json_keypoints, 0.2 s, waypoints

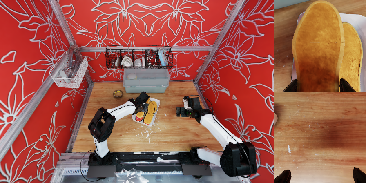R 302 -282 122, 56 2 -83, 1 -100 -1, 94. L 364 33 102, 52 -20 -83, -33 -94 2, 60. Camera -133 76 886, 64 0 -77, -1 -100 0
{"right": {"points": [234.4, -284.2, 221.1, 301.2, -225.4, 122.5, 302.7, -339.3, 121.4]}, "left": {"points": [301.4, 56.8, 201.5, 350.5, -4.5, 102.3, 376.5, 70.8, 100.7]}}

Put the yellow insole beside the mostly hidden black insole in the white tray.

{"right": {"points": [234.3, -284.2, 221.1, 300.9, -225.0, 122.3, 302.4, -339.7, 121.2]}, "left": {"points": [300.4, 57.6, 194.4, 351.9, 2.4, 95.1, 373.8, 66.4, 93.9]}}
